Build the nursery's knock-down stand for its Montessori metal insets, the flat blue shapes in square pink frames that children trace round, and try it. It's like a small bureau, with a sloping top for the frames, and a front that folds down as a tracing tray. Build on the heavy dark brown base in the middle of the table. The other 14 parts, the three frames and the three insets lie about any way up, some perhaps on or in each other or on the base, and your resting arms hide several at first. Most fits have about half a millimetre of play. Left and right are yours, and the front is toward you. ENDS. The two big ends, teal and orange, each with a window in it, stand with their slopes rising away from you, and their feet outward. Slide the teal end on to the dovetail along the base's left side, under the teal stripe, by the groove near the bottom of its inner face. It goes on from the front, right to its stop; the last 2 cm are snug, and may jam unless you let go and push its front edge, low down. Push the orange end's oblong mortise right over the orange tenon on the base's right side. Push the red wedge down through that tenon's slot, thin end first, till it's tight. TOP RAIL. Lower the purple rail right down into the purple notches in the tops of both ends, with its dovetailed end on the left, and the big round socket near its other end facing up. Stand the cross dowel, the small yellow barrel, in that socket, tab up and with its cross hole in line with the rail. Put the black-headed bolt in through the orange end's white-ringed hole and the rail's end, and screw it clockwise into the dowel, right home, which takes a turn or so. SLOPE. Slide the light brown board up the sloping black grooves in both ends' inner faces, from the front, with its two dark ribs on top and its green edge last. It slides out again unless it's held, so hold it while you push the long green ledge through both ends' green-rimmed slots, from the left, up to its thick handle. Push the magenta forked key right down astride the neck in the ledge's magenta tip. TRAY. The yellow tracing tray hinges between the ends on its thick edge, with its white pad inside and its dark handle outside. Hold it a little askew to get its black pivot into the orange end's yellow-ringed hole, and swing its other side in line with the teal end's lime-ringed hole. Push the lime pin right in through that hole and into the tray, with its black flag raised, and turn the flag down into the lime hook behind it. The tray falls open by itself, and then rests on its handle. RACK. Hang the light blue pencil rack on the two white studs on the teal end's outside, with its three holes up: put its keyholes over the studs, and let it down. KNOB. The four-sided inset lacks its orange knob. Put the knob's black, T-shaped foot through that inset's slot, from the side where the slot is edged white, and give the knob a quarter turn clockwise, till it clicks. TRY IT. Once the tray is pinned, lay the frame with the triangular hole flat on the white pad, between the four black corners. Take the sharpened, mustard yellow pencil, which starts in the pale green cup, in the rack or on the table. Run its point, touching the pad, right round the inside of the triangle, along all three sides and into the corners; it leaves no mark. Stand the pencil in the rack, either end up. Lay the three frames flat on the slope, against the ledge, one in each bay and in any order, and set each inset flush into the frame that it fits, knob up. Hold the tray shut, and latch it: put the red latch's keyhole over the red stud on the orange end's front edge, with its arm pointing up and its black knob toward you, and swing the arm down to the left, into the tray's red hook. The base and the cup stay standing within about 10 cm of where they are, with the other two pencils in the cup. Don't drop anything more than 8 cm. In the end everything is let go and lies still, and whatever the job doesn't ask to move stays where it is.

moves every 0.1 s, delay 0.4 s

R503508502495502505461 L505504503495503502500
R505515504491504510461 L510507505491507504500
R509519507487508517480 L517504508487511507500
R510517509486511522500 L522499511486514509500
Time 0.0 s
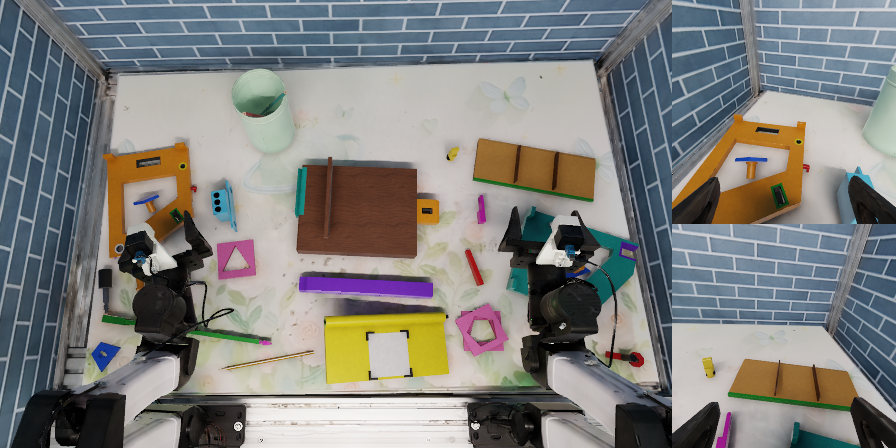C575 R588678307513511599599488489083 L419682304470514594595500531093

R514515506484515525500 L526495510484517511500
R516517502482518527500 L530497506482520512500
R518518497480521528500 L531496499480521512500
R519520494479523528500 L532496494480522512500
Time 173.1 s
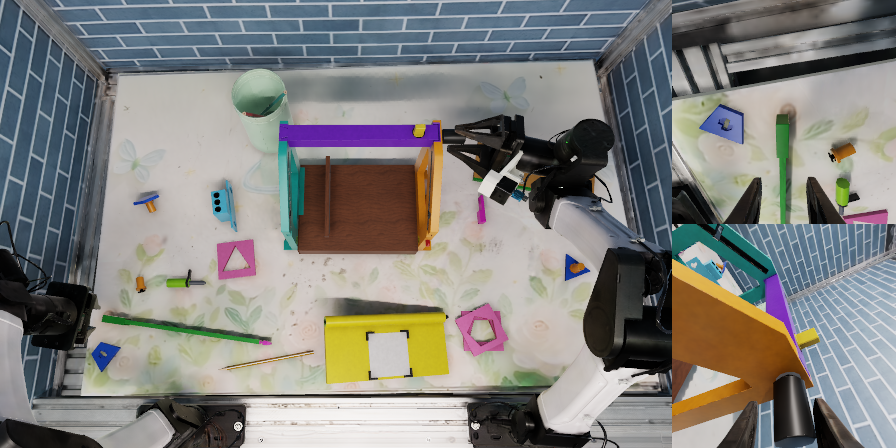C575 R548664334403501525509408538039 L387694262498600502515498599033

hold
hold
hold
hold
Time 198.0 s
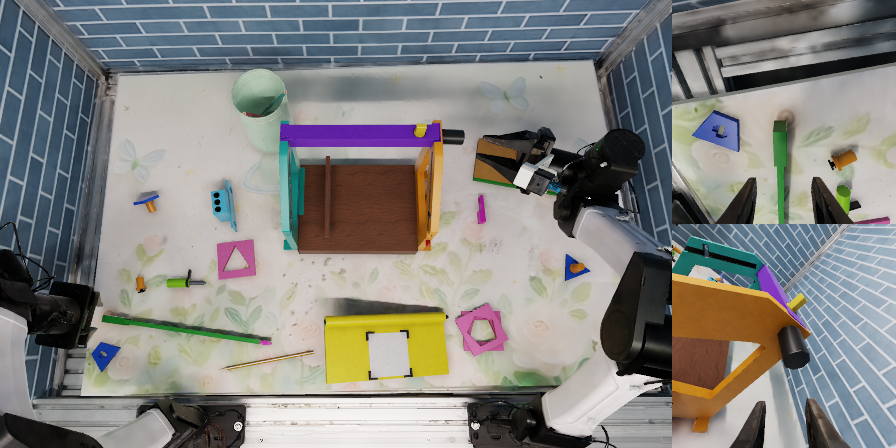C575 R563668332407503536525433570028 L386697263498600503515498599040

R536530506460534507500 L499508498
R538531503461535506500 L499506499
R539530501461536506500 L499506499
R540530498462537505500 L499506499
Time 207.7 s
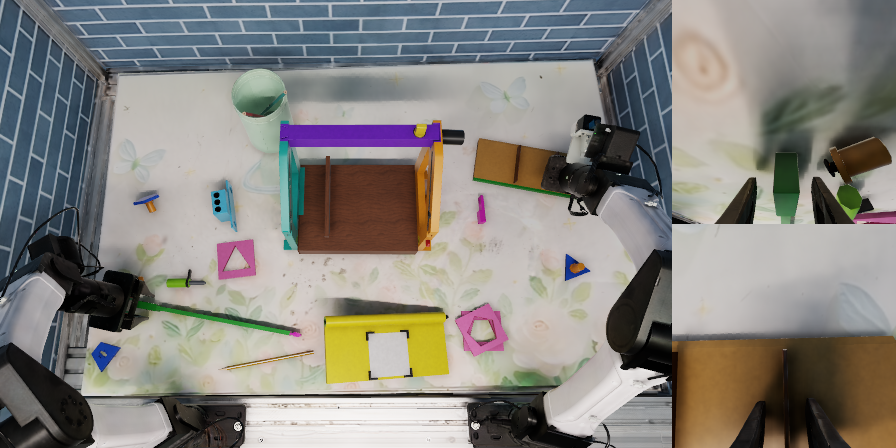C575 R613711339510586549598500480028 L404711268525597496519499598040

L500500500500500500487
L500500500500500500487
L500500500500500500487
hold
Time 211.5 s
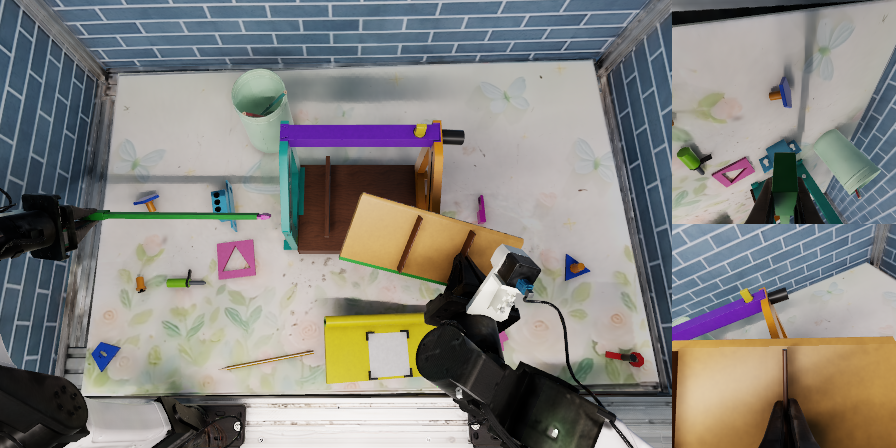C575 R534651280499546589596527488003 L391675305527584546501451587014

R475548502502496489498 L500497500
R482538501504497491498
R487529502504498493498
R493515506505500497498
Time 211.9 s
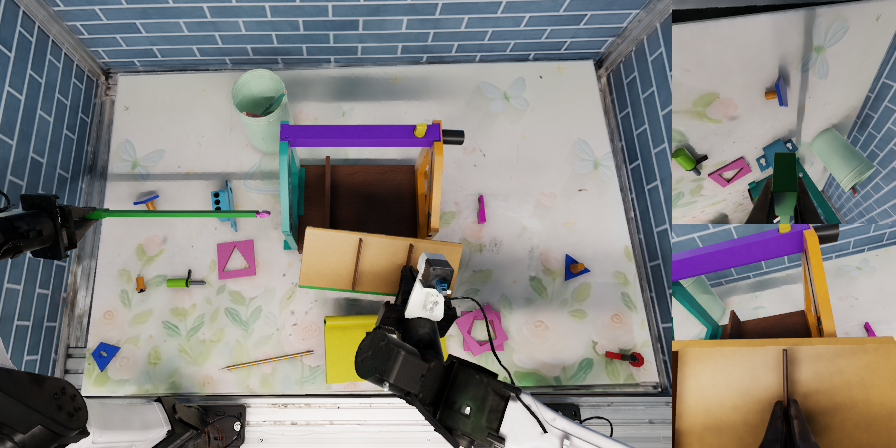C575 R522672279499552586599510496003 L391674306527583548501449586014

R496506509506501499498
R499501510505502500498
R501500510504502500498
R502500510504502500498
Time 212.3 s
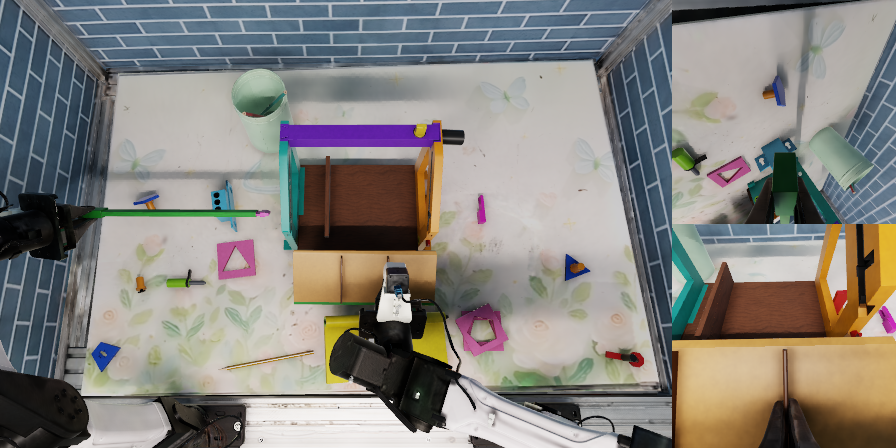C575 R518686278500554584600499500003 L391674306527583549501449586014

R504500509503502499498
R503499507503502500498
R502497505503502500498
R502496504503502501498
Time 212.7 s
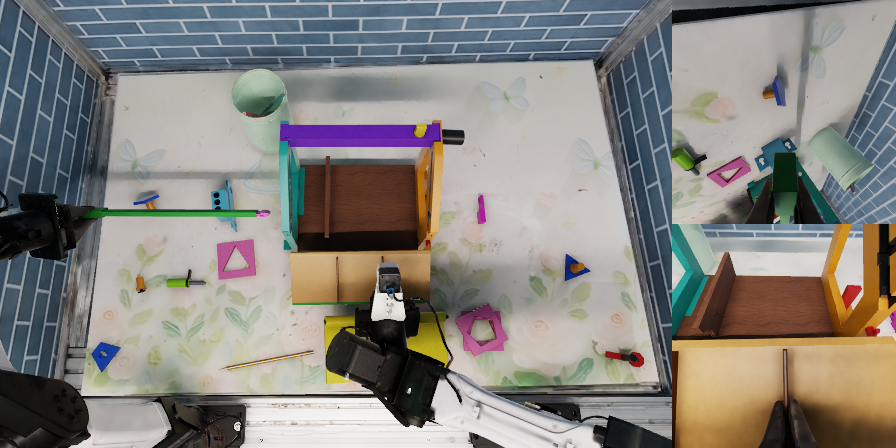C575 R518688279500554584600497502003 L391674306527583549501449586014

R502495504503502501498
R502495504503502501498
R502495504503502501498
R502495504503502501498
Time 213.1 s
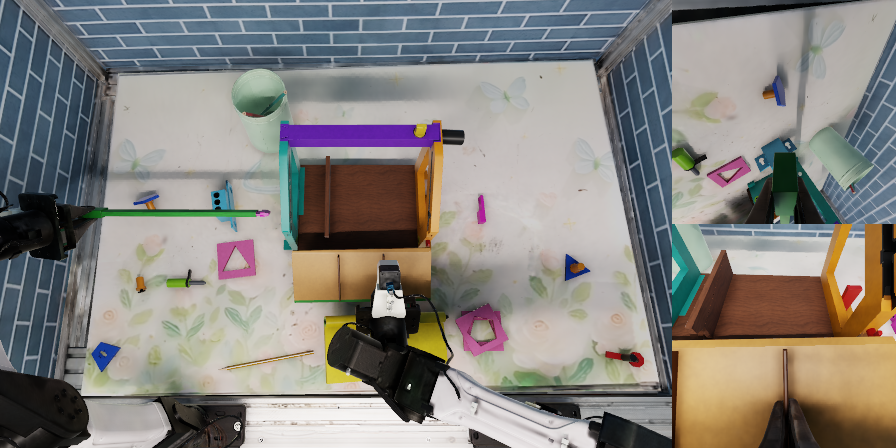C575 R518689280500554584600497502003 L391674306527583549501449586014

R502496503503502500498
R502496502503502500498
R503496502
R502497501
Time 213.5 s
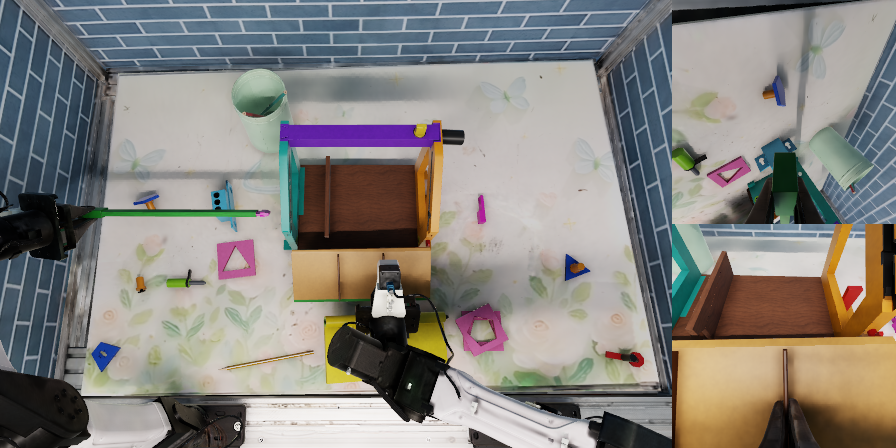C575 R518689280500553585600498502003 L391674306527583549501449586014

R501498501
hold
hold
hold
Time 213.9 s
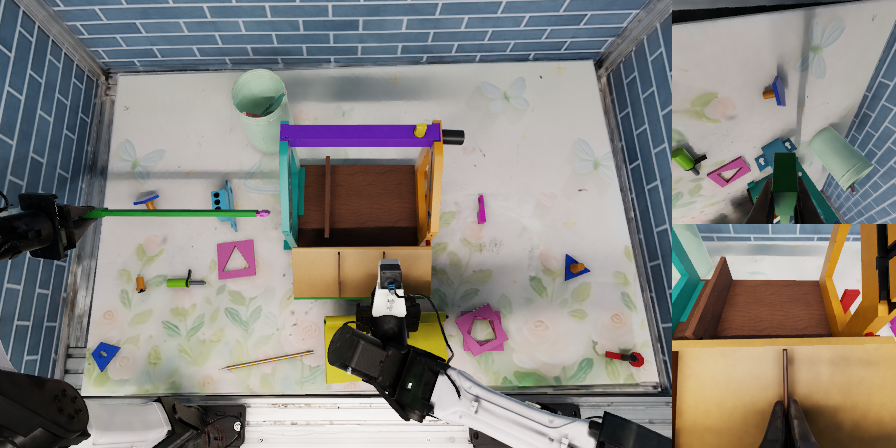C575 R518688281501552586600498500003 L391674306527583549501449586014

hold
R497496503500500502498
R493492507501500504498
R493492507501500504498
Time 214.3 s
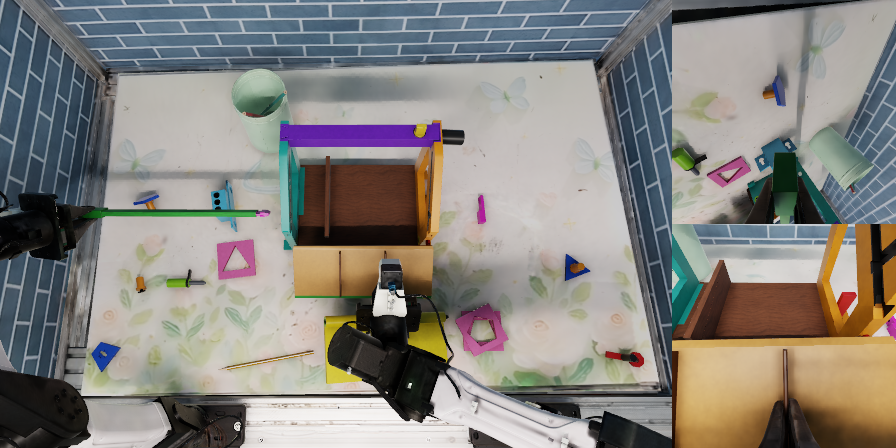C575 R518688281502551586600497500003 L391674306527583549501449586014

R493492505501499504498
R493493503501499503498
R493494502
R494494502
R494495502
R494495502
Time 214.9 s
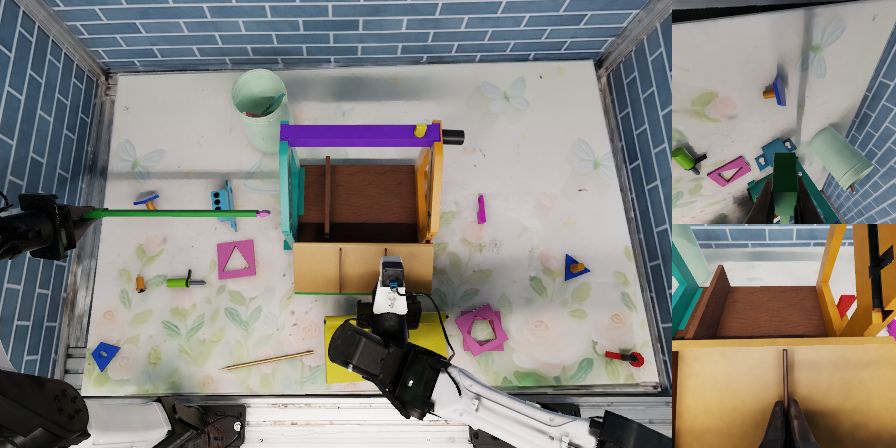C575 R518687282501550587600499499003 L391674306527583549501449586014

R495496501
R497498501
hold
hold
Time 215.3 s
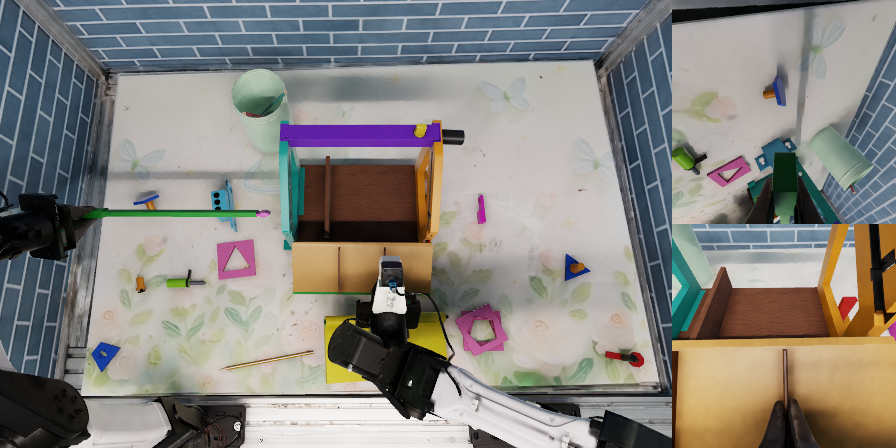C575 R518686282501550587600500499003 L391674306527583549501449586014

hold
R499500502
R498499504498499501498
R498498506
R498497506
R498498505
R498497504
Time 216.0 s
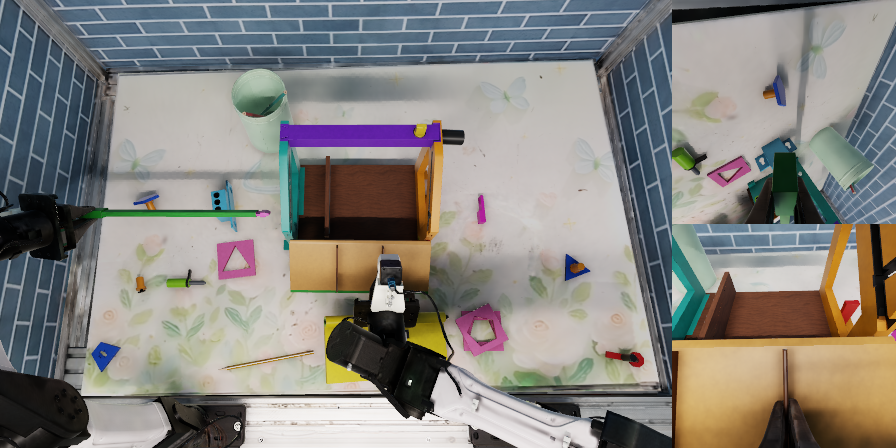C575 R517685283500549587600500499003 L391674306527583549501449586014

R498496505500499500498
R498495506
R498495507
R498495507
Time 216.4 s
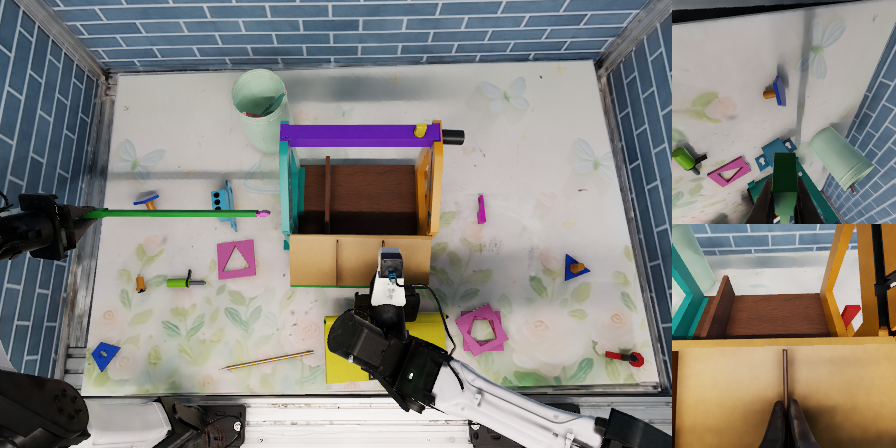C575 R517684286500550587600501499003 L391674306527583549501449586014

R498495507
R498496508
R499495508501499501498
R499495508
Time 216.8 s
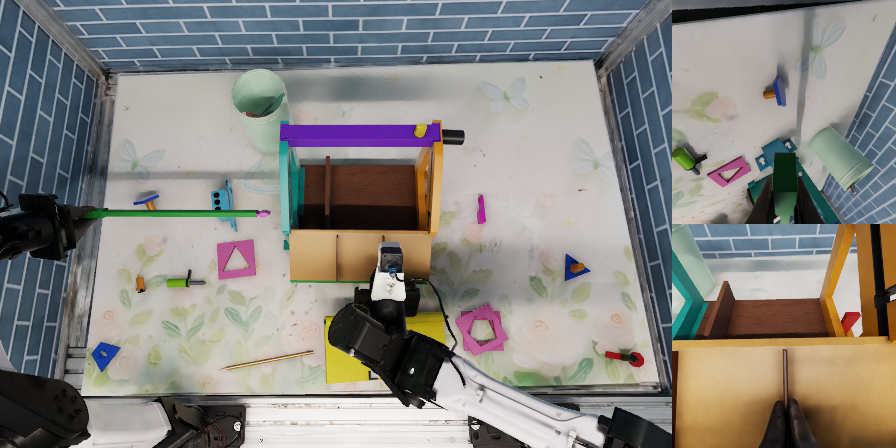C575 R517683287500550587600500499003 L391674306527583549501449586014

R499495508
R499495508
R498494509
R498494509
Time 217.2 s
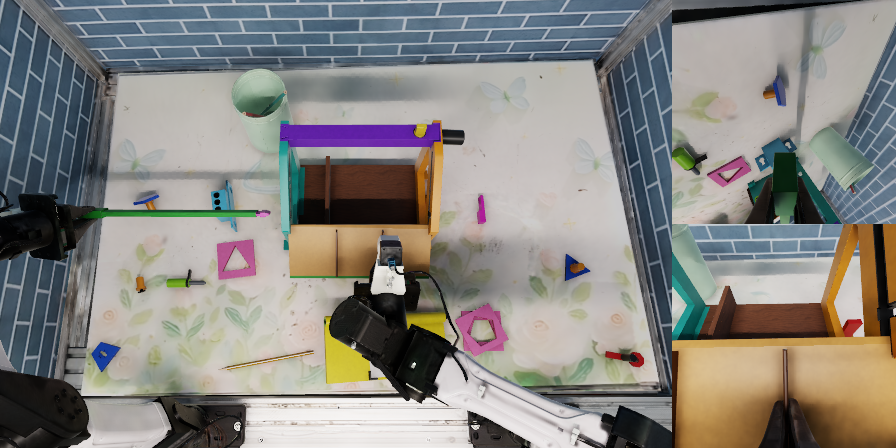C575 R517682290500550587600500500003 L391674306527583549501449586014

R499494510
R498494510
R498494510
R498494510
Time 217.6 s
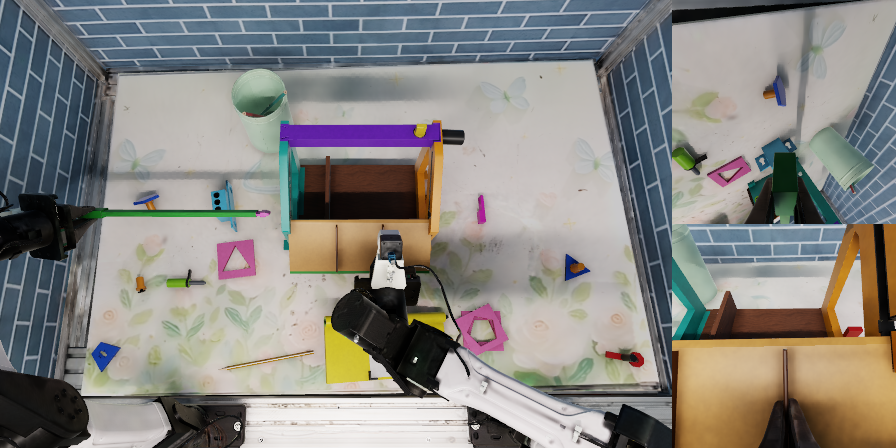C575 R517680292500550587600500501003 L391674306527583549501449586014

R498495509
R498495509
R498495510
R498494510
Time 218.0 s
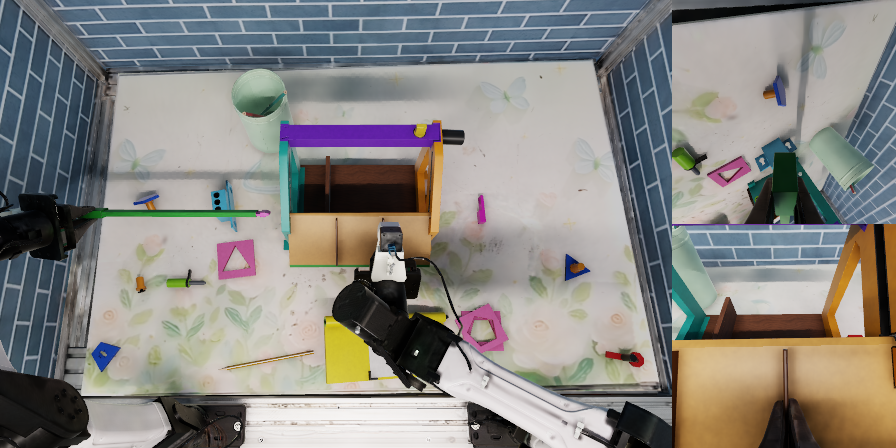C575 R517679295500550587600500501003 L391674306527583549501449586014

R498494510
R498495510
R498495510
R498495509
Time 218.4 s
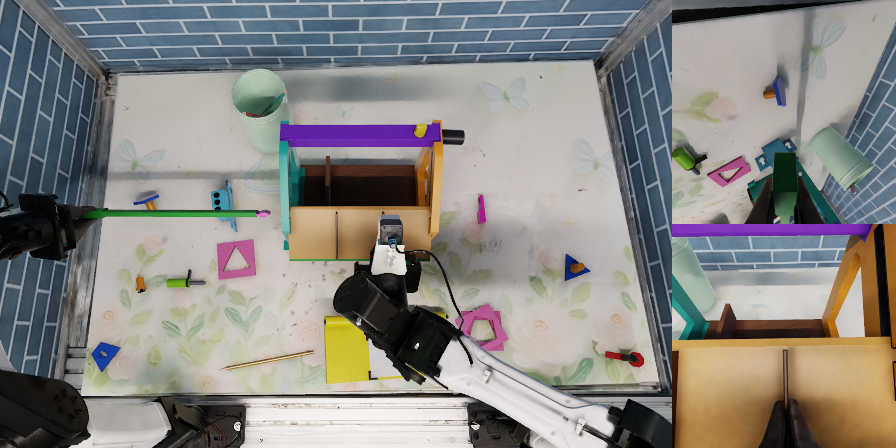C575 R517677297500549587600500500003 L391674306527583549501449586014

R498495509
R498495509
R498495509
R498495509
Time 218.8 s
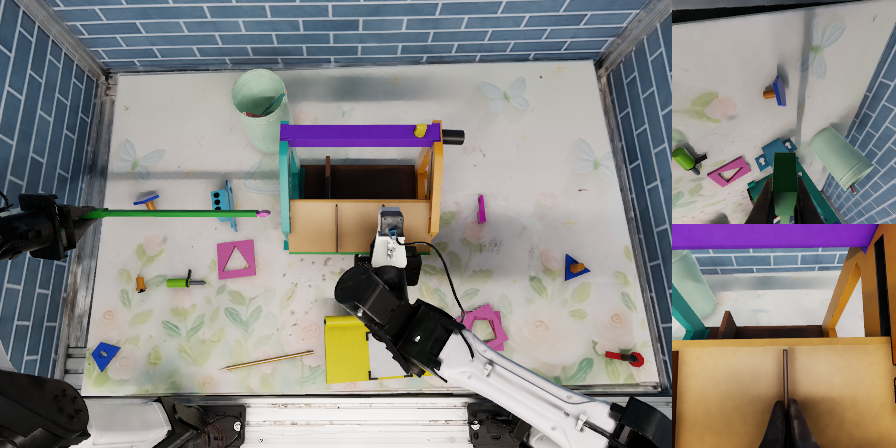C575 R517676300500549587600500500003 L391674306527583549501449586014

R498495509
R498495510
R498495510
R498496509
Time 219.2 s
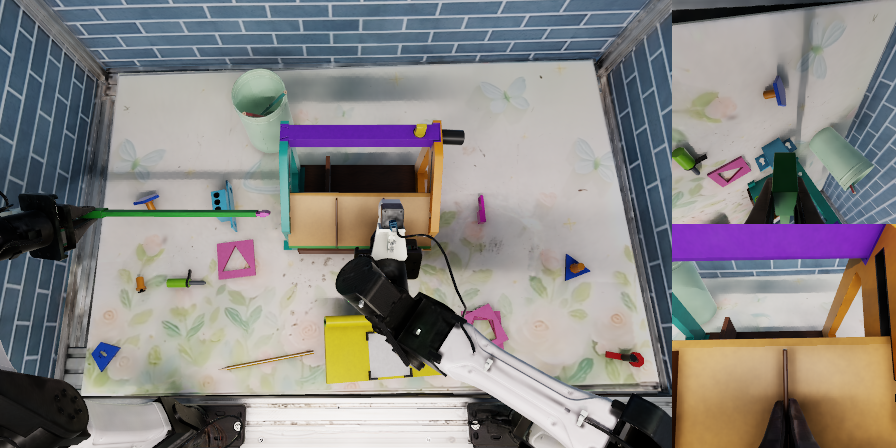C575 R517674302500549587600500500003 L391674306527583549501449586014

R498496509
R498496509
R498496509
R498496509
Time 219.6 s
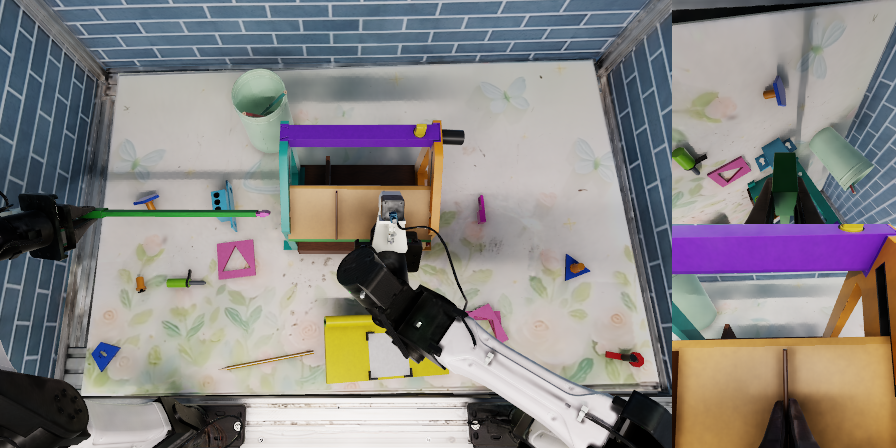C575 R517673305500549587600500500003 L391674306527583549501449586014

R498496509
R498496509
R498496510
R498496509
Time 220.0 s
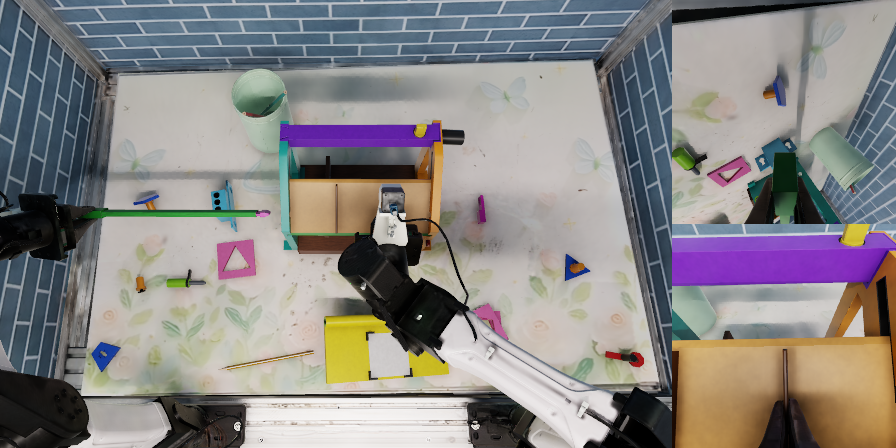C575 R517671307500549587600500500003 L391674306527583549501449586014

R498496509
R498496509
R498497508
R498496508
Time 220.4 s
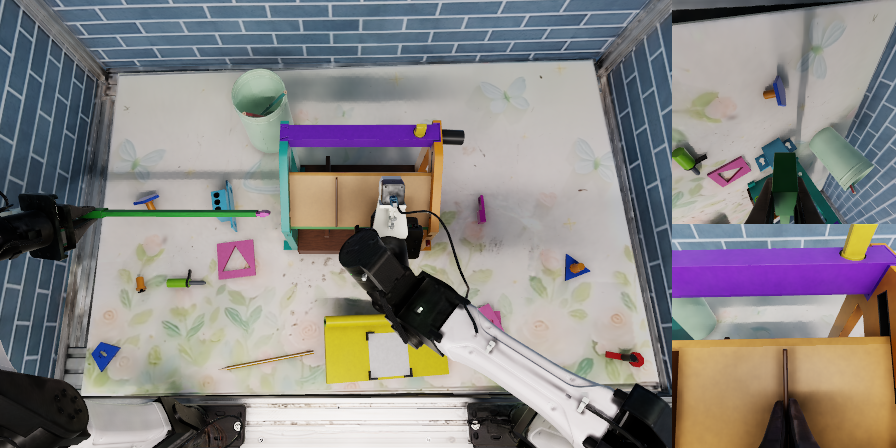C575 R517670310500549587600500500003 L391674306527583549501449586014

R498497508
R498497508
R498496509
R498496509
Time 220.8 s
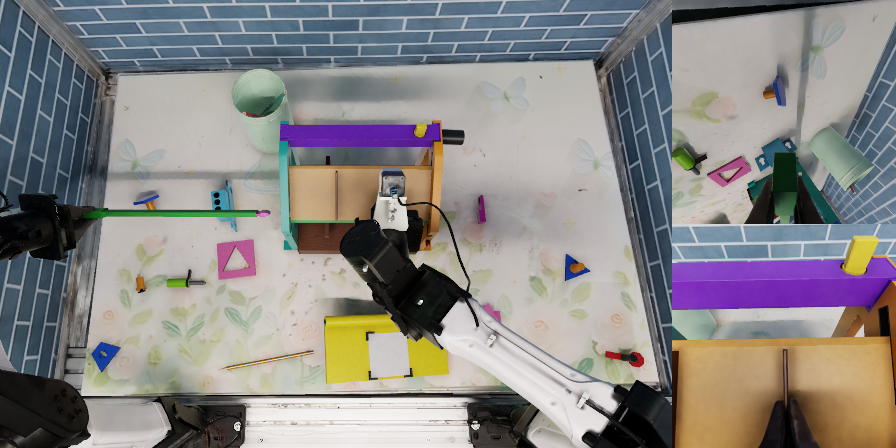C575 R517669312500549587600500500003 L391674306527583549501449586014

R498497508
R498497508
R498497508
R498497508
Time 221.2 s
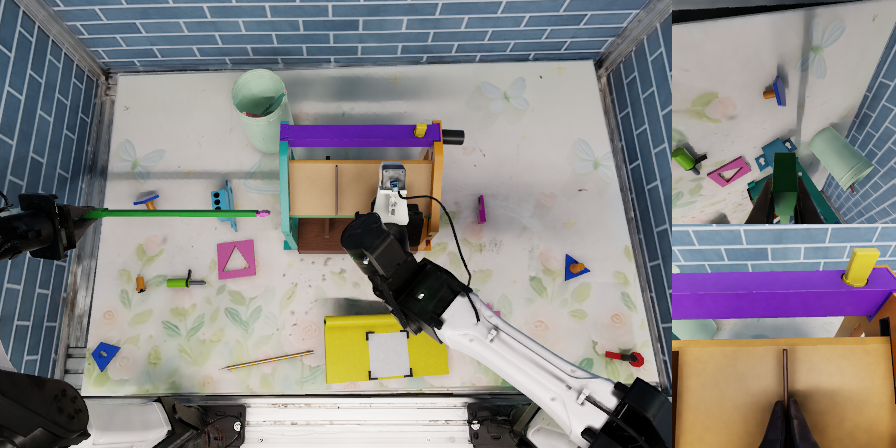C575 R517667314500549587600500500003 L391674306527583549501449586014

R498497508
R498498507
R498498506
R498498506
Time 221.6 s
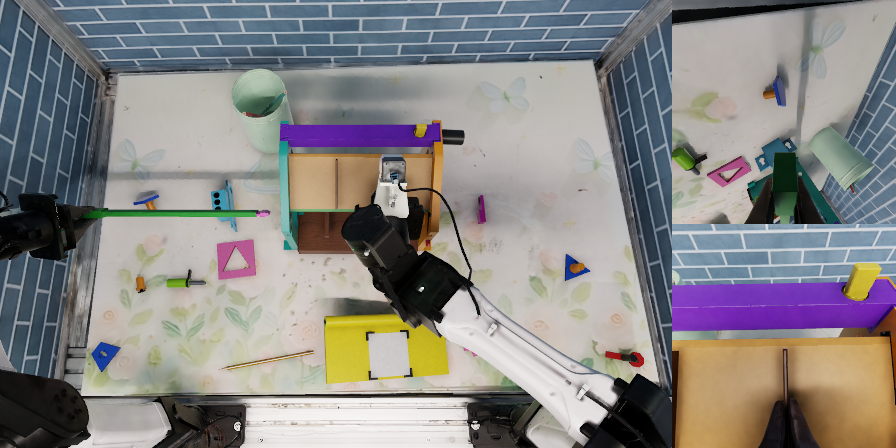C575 R517666316500549587600500500003 L391674306527583549501449586014

R498498506
R498498506
R498498506
R498498506
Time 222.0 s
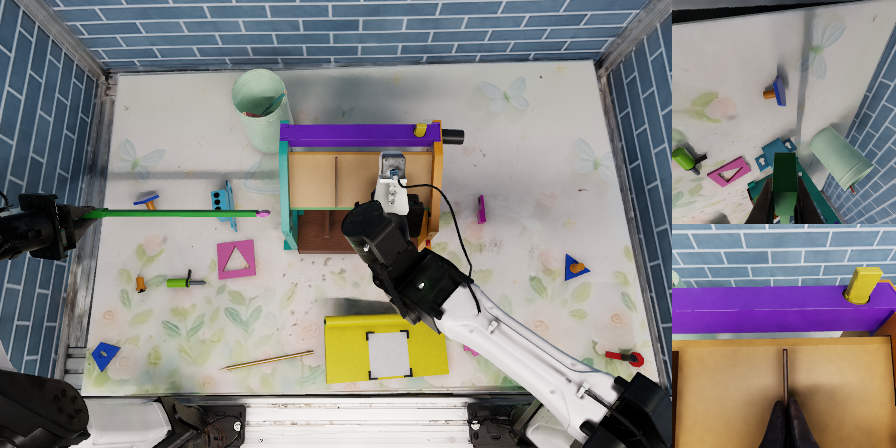C575 R517666317500550587600500500003 L391674306527583549501449586014

R498498506
R500500500500500500498
hold
hold
hold
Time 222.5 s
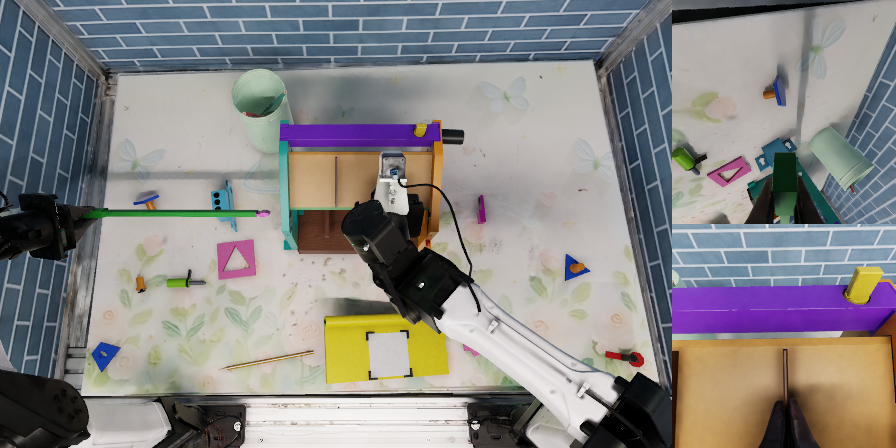C575 R517666317500550587600500500003 L391674306527583548501450586014

L508500499
L516500499
L515500498
L512499498
L506495498
L503494498502500503490
L503495498502500502490
L504495498
L503496498
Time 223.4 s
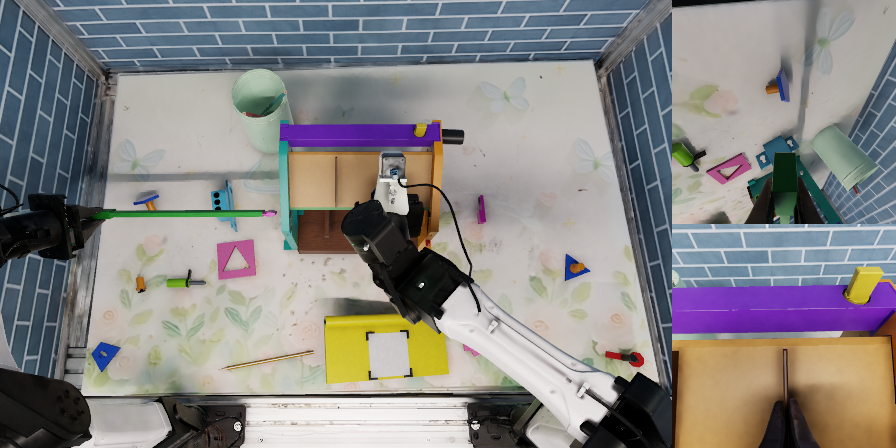C575 R517666317500550587600500500003 L394675306528584547500451587014

L502498499
hold
hold
hold
